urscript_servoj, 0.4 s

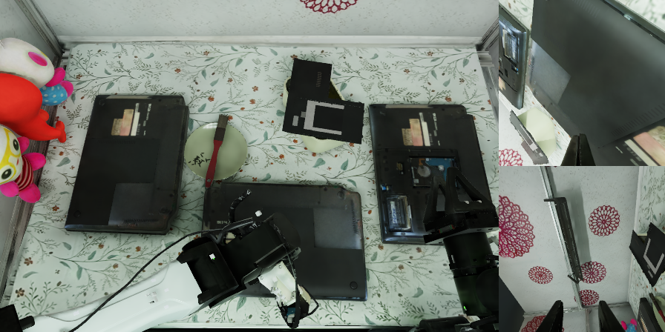R joints 3 16 19 -3 1 100, 247 -292 275, 100 4 1, 0 16 -99, 30. L joints -63 91 57 -21 -1 92, 186 -48 114, 29 -50 -81, -33 74 -58, 0. Camera 54 23 821, 39 -2 -92, -5 -100 0
servoj([0.0507, 0.2830, 0.3232, -0.0469, 0.0101, 1.7496]) # right
rq_move(173) # right
servoj([-1.0952, 1.5880, 0.9980, -0.3690, -0.0242, 1.6068]) # left
rq_move(255) # left

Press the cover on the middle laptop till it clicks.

servoj([-1.1403, 1.9290, 1.4601, -0.9355, -0.0141, 1.5697]) # left
rq_move(254) # left
